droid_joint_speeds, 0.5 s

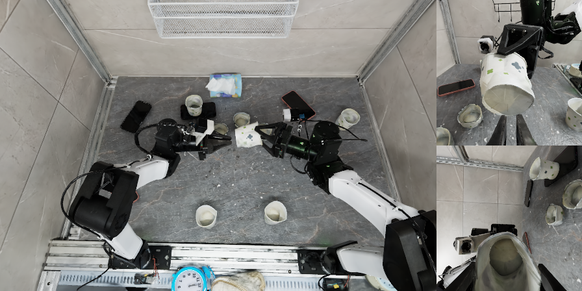R joints 17 86 42 30 -47 76, 352 -71 211, 42 89 -16, 0 -17 -99, 57. L joints -19 105 47 55 68 1, 337 29 192, 6 -100 -1, -100 -6 3, 12. Camera 23 36 842, 42 3 -91, 2 -100 -2

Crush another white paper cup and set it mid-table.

[0.12, 0.06, -0.01, 0.09, 0.12, 0.04, 0.43, -0.07, 0.04, 0.09, -0.05, -0.08, -0.01, 0.88]
